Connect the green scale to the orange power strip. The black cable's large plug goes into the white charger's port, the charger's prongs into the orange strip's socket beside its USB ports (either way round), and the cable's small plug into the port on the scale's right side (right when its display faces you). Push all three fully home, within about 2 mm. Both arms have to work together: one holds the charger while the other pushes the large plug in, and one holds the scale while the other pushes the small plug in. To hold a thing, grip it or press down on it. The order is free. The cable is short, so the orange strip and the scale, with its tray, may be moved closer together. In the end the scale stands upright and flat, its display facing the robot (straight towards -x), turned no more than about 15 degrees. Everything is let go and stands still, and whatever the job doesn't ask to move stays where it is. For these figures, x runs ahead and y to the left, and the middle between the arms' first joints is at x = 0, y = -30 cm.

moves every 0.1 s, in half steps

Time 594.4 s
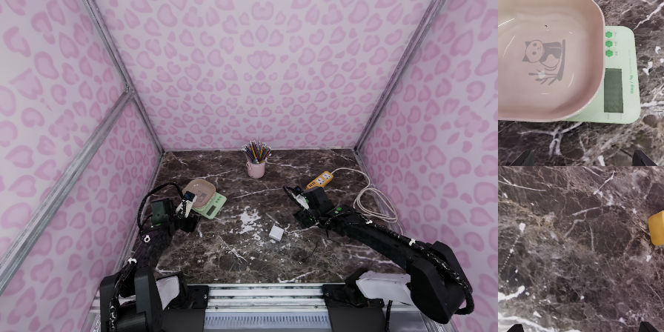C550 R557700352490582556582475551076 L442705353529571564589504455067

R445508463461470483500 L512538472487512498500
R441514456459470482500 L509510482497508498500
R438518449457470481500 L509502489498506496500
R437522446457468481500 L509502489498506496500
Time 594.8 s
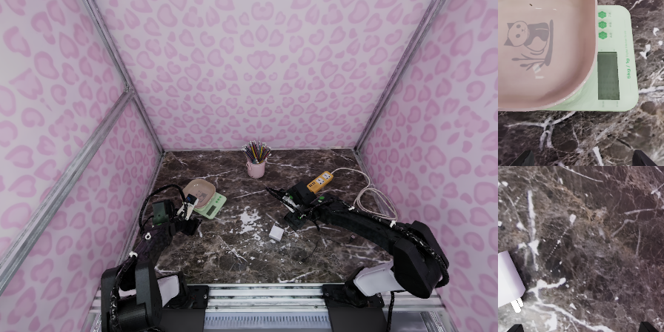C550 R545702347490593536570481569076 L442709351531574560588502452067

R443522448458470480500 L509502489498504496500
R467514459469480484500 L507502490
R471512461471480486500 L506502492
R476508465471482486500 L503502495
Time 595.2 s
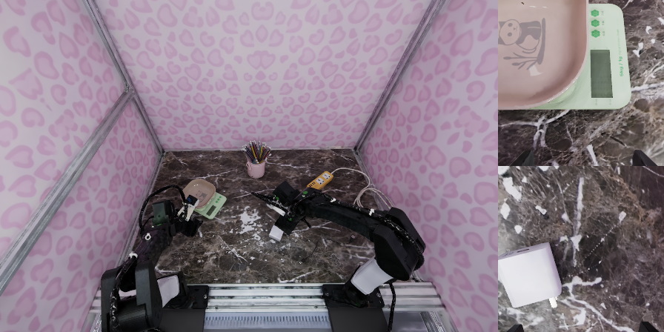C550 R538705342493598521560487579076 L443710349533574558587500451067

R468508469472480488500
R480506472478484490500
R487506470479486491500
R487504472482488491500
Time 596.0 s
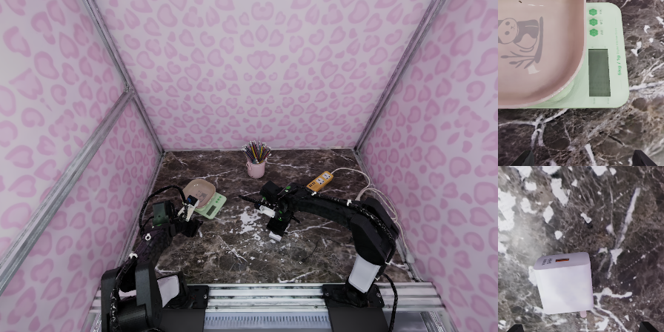C550 R531708339498600506551496586076 L443710349533574558587500451067

R489502476484490492500
R492500480486490493500
R498498482489492495500
R503496485492494494500
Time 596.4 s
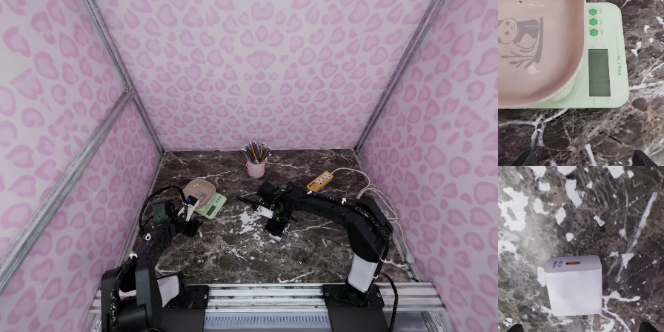C550 R529708338499600503548498588076 L443710349533574558587500451067

R503496485493496496500
R502496487493496496500
R502496487493498496500
R502496489495498497500
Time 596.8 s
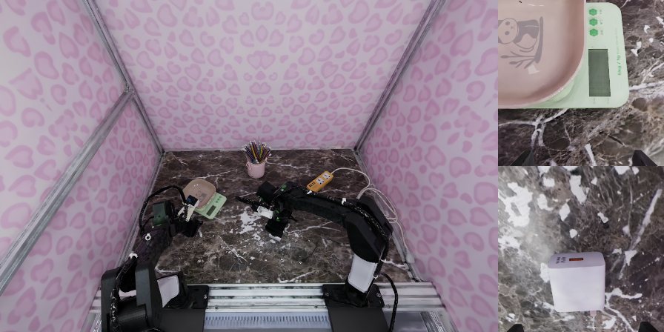C550 R529708337500600501547499588076 L443710349533574558587500451066

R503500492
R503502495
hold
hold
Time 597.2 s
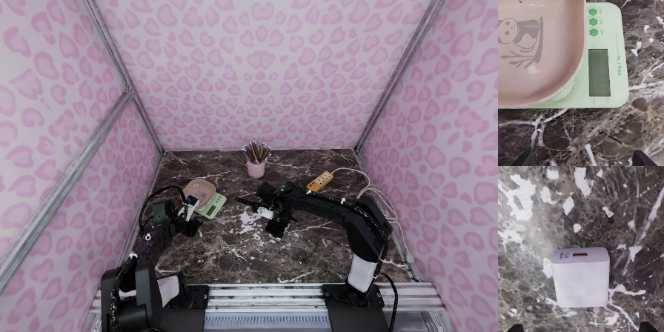C550 R530708336501600500547500588076 L443710349533574558587500451066

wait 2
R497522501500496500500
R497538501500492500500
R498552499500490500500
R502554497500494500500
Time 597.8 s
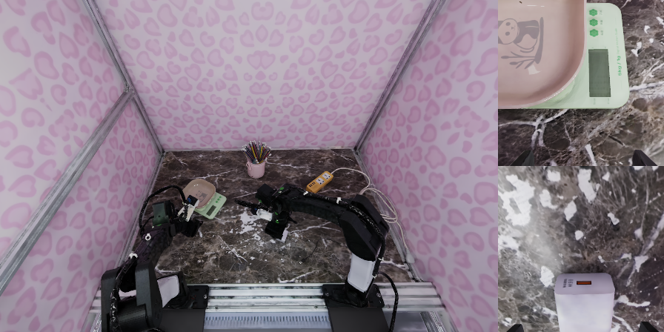C550 R529712336502600499544500590076 L443710349533574558587500451066

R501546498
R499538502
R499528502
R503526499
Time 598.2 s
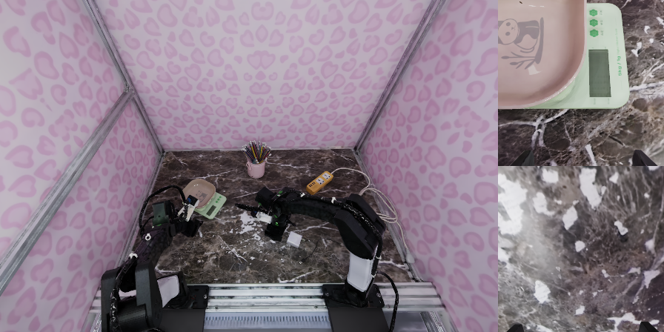C550 R529717336501600500543500590076 L443710349533574558587500451066

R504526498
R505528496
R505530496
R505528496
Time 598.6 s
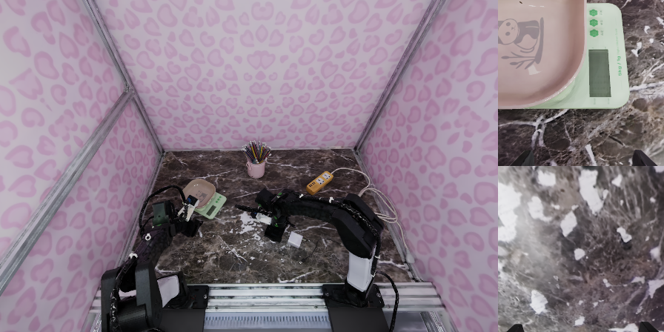C550 R529719336501600500543500590076 L443710349533574558587500451066

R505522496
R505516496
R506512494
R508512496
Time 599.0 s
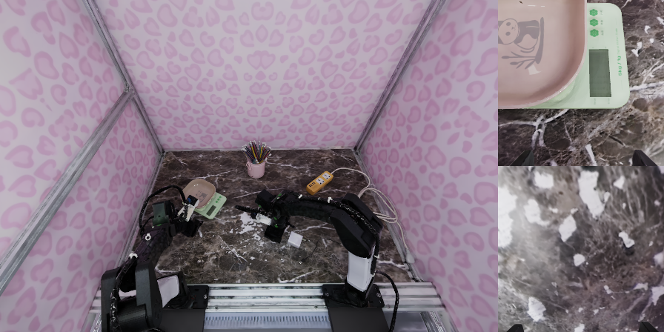C550 R529721336501600500543500590076 L443710349533574558587500451066

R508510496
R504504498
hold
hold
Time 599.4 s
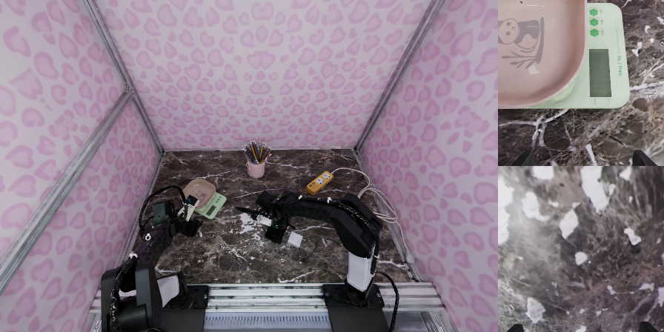C550 R529722336501600500543500590076 L443710349533574558587500451066

hold
R502456501
R503412499
R527406492
R548412486
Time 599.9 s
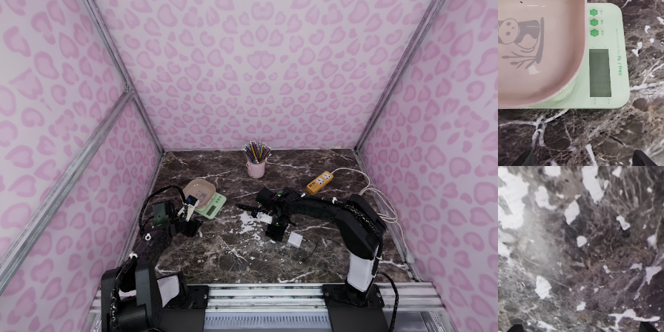C550 R530714335501600500543500590076 L443710349533574558587500451066

R562438476
R568466473
R559484477498502499500
R550488483
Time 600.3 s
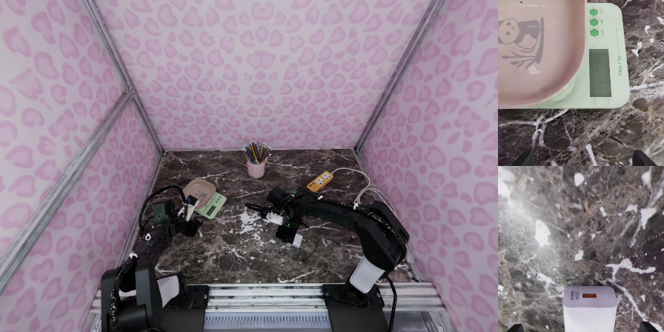C550 R540710331502600499543500590076 L443710349533574558587500451066

R538484489
R528482494
R522484496503502502500
R522484496
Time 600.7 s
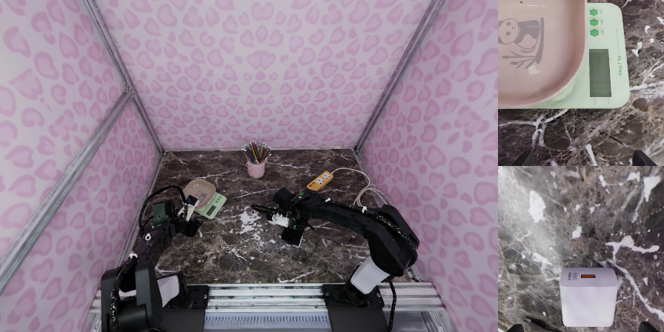C550 R544710329502600499543501590076 L443710349533574558587500451066

R521486497
R521484497
R521484497
R516484498
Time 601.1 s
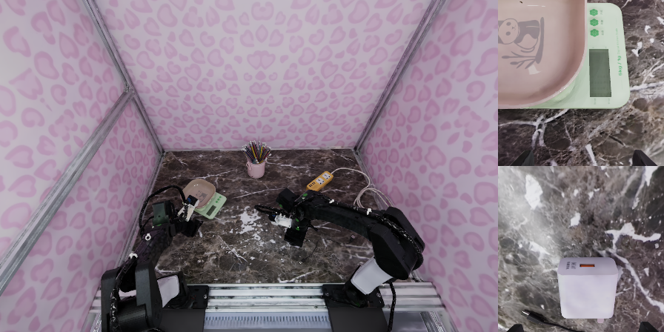C550 R546710328502600499544501590076 L443710349533574558587500451066

R512486501
R506486502
R506488502
R506488502
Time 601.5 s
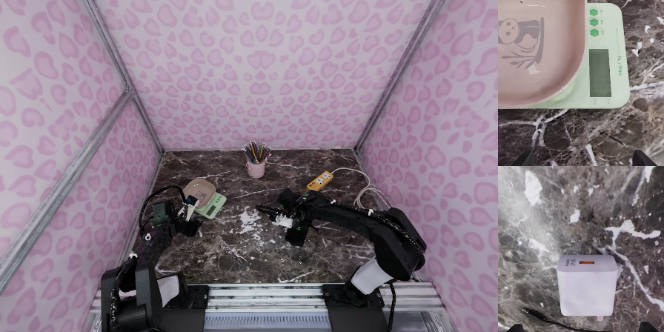C550 R547709328501600499544500590076 L443710349533574558587500451066

R506488502
R505488503
R504492501
R503496499
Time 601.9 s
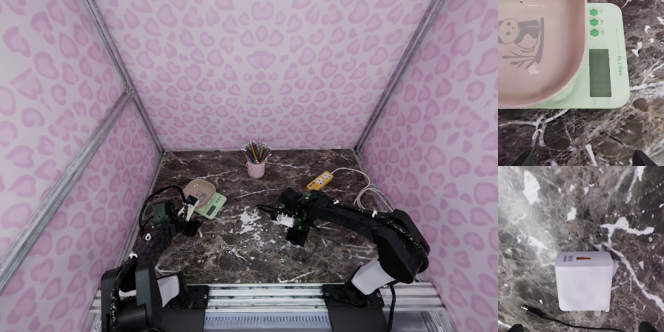C550 R547708329500600500544500590076 L443710349533574558587500451066

hold
hold
hold
hold
R499522504
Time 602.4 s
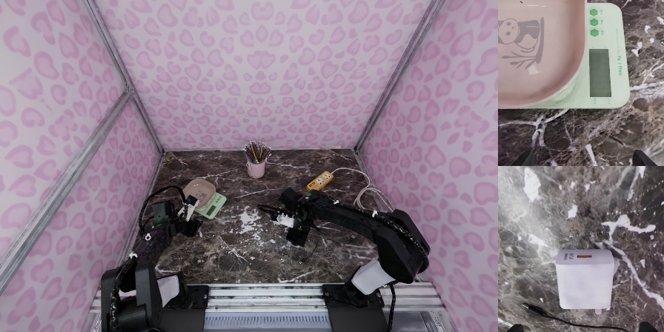C550 R548708328501600499544500590076 L443710349533574558587500451066

R502540504502498501500
R502552504
R500552507
R493546510
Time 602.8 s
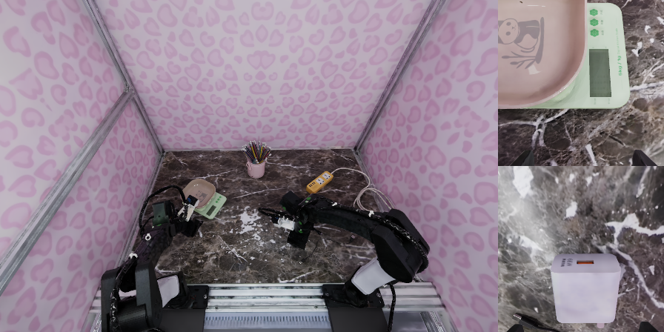C550 R549713328501600500544500590076 L443710349533574558587500451066

R493544510
R496536507
R496532507
R497530505
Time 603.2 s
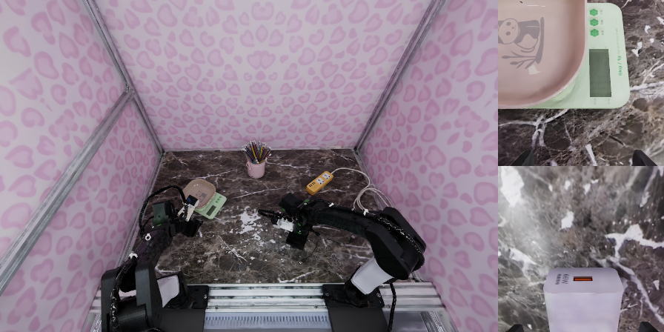C550 R548717329500600501543499590076 L443710349533574558587500451066

R498534503
R499536502
R500532500
R499526502
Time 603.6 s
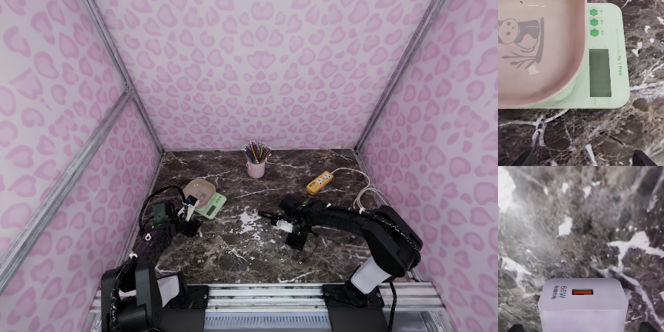C550 R548720329500600501543499590076 L443710349533574558587500451066

R499520502
R500518500
R503516499
R503516499
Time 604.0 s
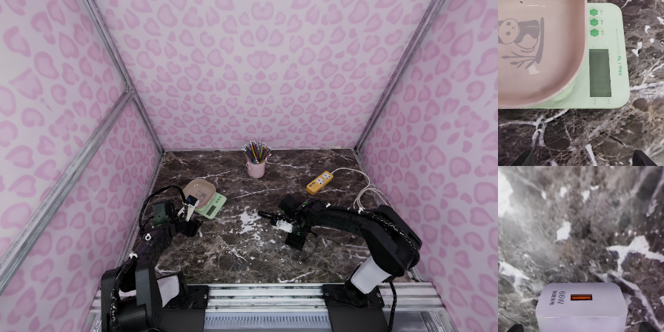C550 R548720329500600501543499590076 L443710349533574558587500451066

R503514499
R501508498
hold
hold
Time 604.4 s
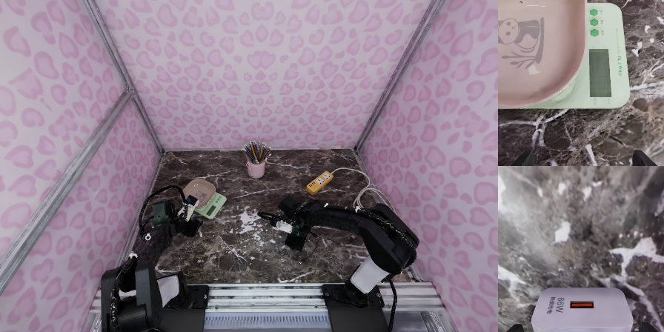C550 R548722329500600500543500590076 L443710349533574558587500451066

hold
R500500500500498500462 L482516517
R500500500500498500462 L463532533
R500500500500498500480 L457538543
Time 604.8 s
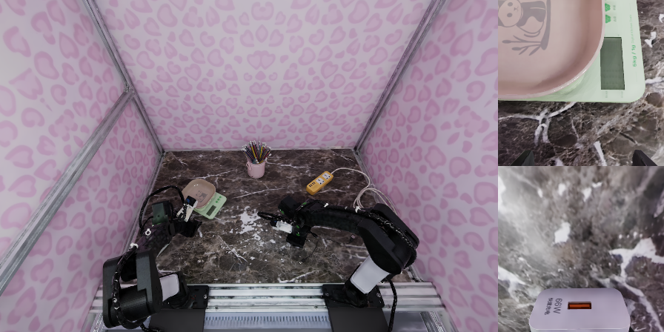C550 R548722329500600500543500590049 L440715350532577555588497453066

R500500500500498500489 L456530559507504500500
R500500500500500500489 L456518577515506503500
R500500500500500500489 L463508569516506501500
R500494500500504500490 L482500560515506503500
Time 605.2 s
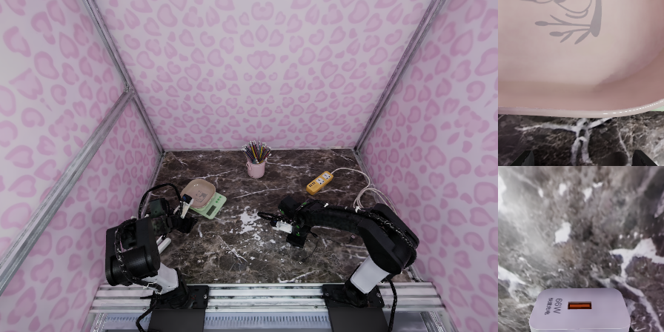C550 R548722329500600500543500590049 L433722357531577555589497454066

R500488500500510500490 L501494553513506502500
R473484497500526500490 L507492558512518501500
R448480495500542500490 L509492559508528498500
R423480497502554501490 L509490562507540497500
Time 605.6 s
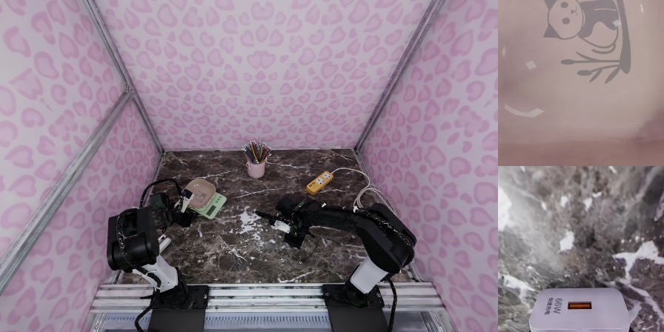C550 R546721328501600500549500587049 L432722364533576556587500450066

R413484497502560501490 L517492554504548498500
R416488497502566501490 L522496546502552497500
R418490496500568500490 L528496540501554496500
R418490496500570500490 L534498535500554493500
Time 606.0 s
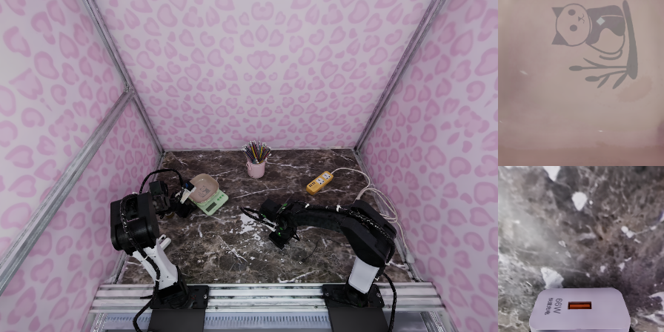C550 R531721327501600500572500570049 L432722376543576549573503432066

R416488497500570500490 L539500531498554492500
R442488497502592501490 L547500527497556491500
R469488496502614501490 L549502523494556491500
R491496496499610502490 L554500519494556491500
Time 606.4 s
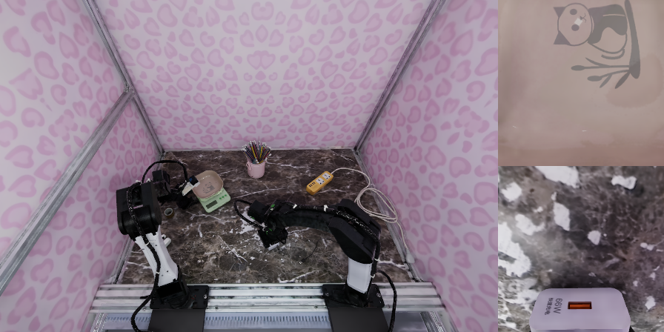C550 R523721327501600500594499535050 L435722385553576538555504416066

R493502500499594504490 L555502515494554491500
R493506500499572504490 L558502510492554490500
R494508501501556503490 L559502505491554489500
R494506501501538503490 L561502502489554488500
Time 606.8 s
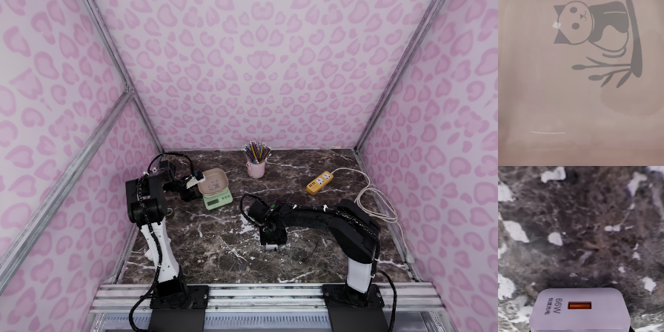C550 R523722327500600499600500503050 L439722393559577525532506406066

R494504501502524501490 L563502499489554488500
R496502499500514500490 L565502493486552488500
R496502499500510500490 L567502489486552488500
R497502501500508500490 L568500481484546487500
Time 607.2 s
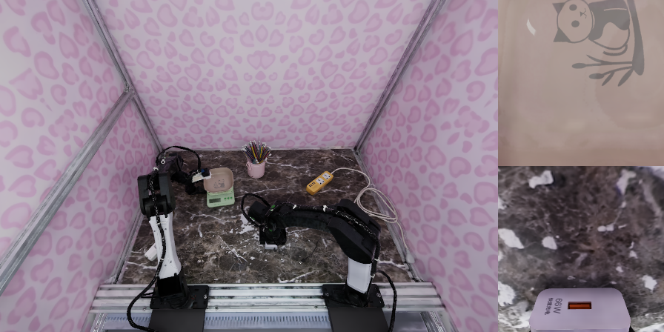C550 R522722327499600500600501497050 L446722399563577511508507401066

L569500476483542489500
L548488464482520488500
L525478459481502489500
L502470458481488489500
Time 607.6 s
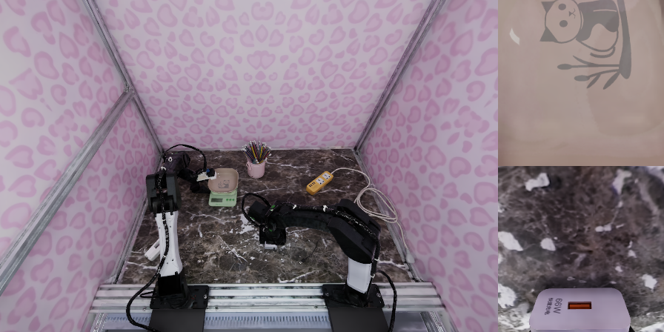C550 R522722327499600500600501494050 L452723399564577502497504400066

L491458467485484490500
L483448482491482492500
L482450491494482491500
L487456491497484491500
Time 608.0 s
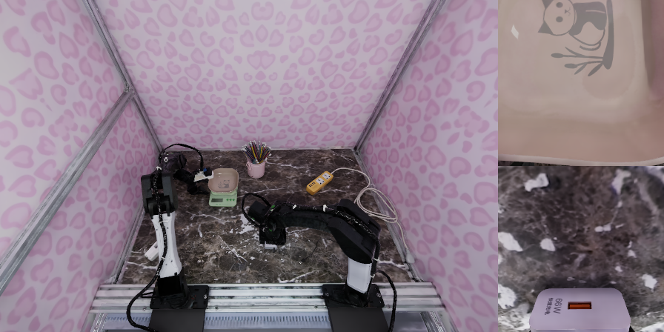C550 R522722327499600500600501494050 L449720395565576503506499400066

L491462492497488491500
L494462491497488491500
L493460493497488491500
L493460493497488491500
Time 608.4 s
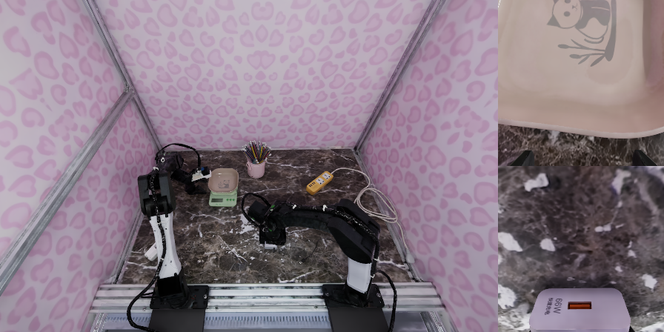C550 R522722327499600500600501494050 L446718395565576506511498401066

L497464493497492491500
L502468494497494491500
L506472492497496491500
L507472493498498492500
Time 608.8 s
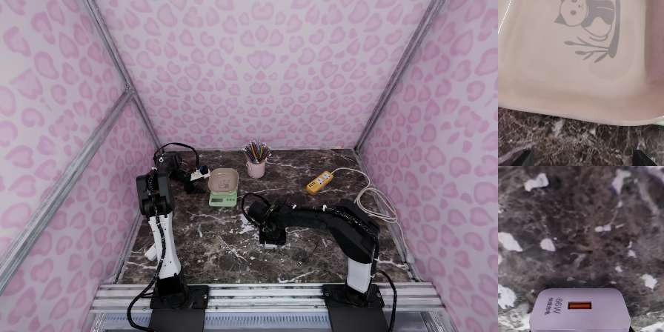C550 R522722327499600500600501494050 L445717395564576507513498401066

L507472493498498492500
L507472493498498492500
L506474492498498492500
L504482491497498493500
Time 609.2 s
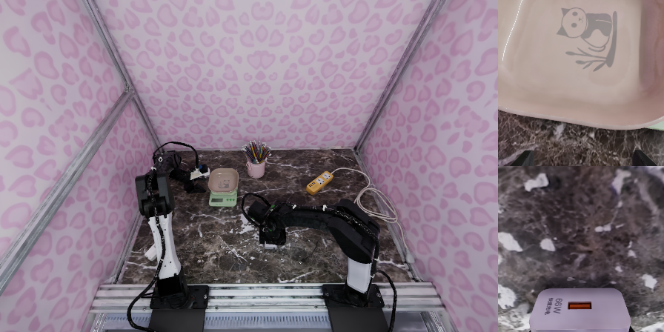C550 R522722327499600500600501494050 L446714395566574508513498401066

L503492492
L502500494
L501504496
L499506497
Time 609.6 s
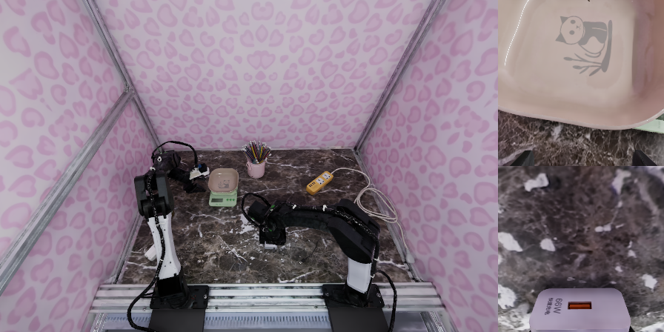C550 R522722327499600500600501494050 L446713394568573507514497401066

L501506498
L500506500
L500504500
hold
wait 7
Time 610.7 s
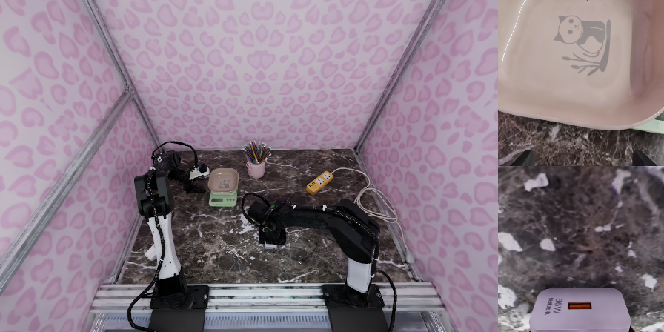C550 R522722327499600500600501494050 L446713394568573507514496401066

R501500498500498500517 L499502490499484502470
R501500498500498500517 L499500480497468501470
R500478500500498500513 L498492474497456501484
R501448498 L491478492503448502500
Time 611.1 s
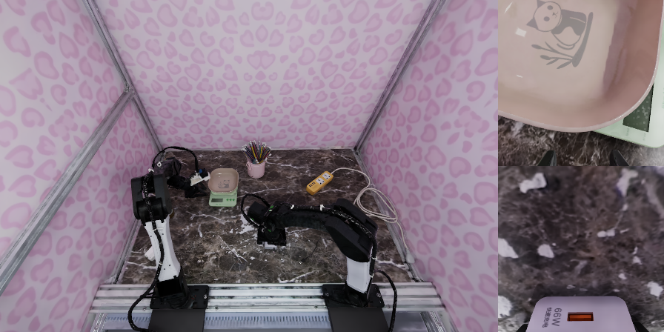C550 R522723327501600499600499494065 L448716386567573510527489404037

R501424498 L488474504508444503500
R497408501 L485482504508442503500
R499418502504470505500 L482486505505440503500
R501438498504438505500 L481488507504440505500
